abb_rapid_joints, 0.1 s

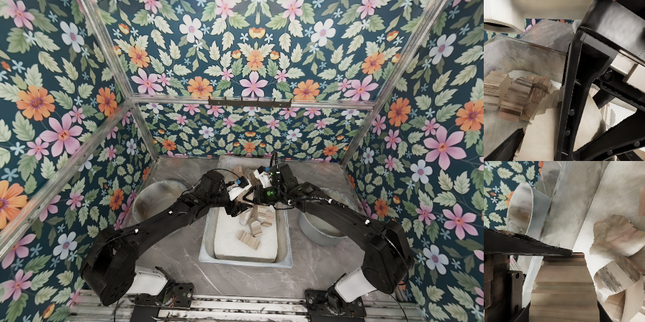R joints 36 90 70 -24 -29 35, 299 13 213, 21 76 -62, 33 -65 -69, 37. L joints -31 79 52 -5 28 19, 300 28 210, 37 -79 -49, -91 -40 -5, 74. Camera -118 34 865, 69 2 -72, 4 -100 1
T_ROB_R: MoveAbsJ [36.2,89.6,70.4,-24.2,-29.0,35.2], vmax, fine, tool0;
T_ROB_R: g_MoveTo 36.7;
T_ROB_L: MoveAbsJ [-30.6,78.8,51.6,-5.3,28.2,19.4], vmax, fine, tool0;
T_ROB_L: g_MoveTo 73.7;

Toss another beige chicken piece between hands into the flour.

T_ROB_R: g_MoveTo 35.7;
T_ROB_L: g_MoveTo 72.5;
